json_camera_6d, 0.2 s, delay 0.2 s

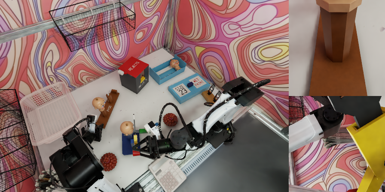R -29 225 610, -98 19 8, 18 60 78, 55. L -258 165 838, 22 -44 87, 97 18 -15, 36. Camera 805, -1 -58 -81
{"right": {"position": [-0.029, 0.225, 0.610], "rotation": [-0.096, -0.778, 0.621, 0.182, 0.600, 0.779], "gripper": 0.055}, "left": {"position": [-0.258, 0.165, 0.838], "rotation": [0.088, -0.883, -0.462, 0.972, 0.177, -0.155], "gripper": 0.036}}

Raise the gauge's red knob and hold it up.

{"right": {"position": [-0.031, 0.205, 0.596], "rotation": [-0.093, -0.754, 0.650, 0.151, 0.635, 0.758], "gripper": 0.056}, "left": {"position": [-0.258, 0.165, 0.838], "rotation": [0.088, -0.882, -0.462, 0.972, 0.178, -0.156], "gripper": 0.000}}
